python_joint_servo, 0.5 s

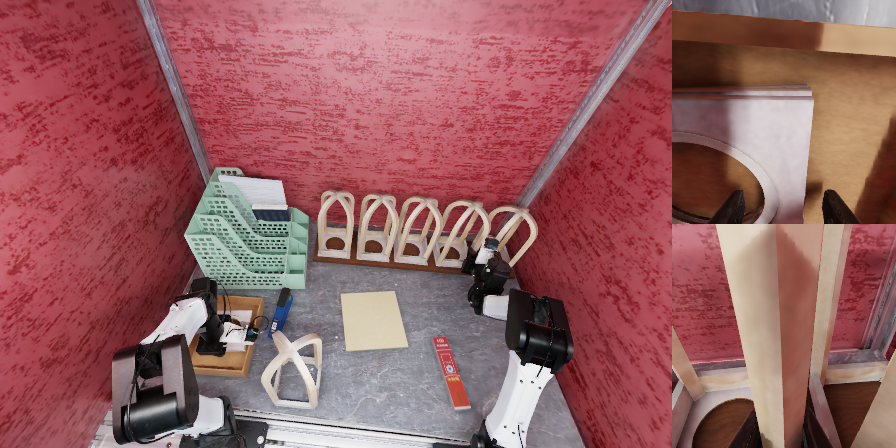R joints -11 126 65 51 -5 1, 580 -404 107, 98 -10 -16, -10 -99 -1, 20. L joints 21 83 44 -51 0 105, 205 384 28, 0 0 -100, -99 -10 0, 45. Camera -78 53 872, 69 4 -72, 9 -100 3
right.servo_j([-0.197, 2.192, 1.142, 0.895, -0.092, 0.014])
right.gripper.move(0.020)
left.servo_j([0.365, 1.449, 0.775, -0.887, 0.002, 1.837])
left.gripper.move(0.045)

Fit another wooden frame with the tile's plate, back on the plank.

right.servo_j([-0.196, 2.196, 1.137, 0.895, -0.091, 0.014])
right.gripper.move(0.050)
left.servo_j([0.365, 1.448, 0.775, -0.886, 0.003, 1.839])
left.gripper.move(0.000)
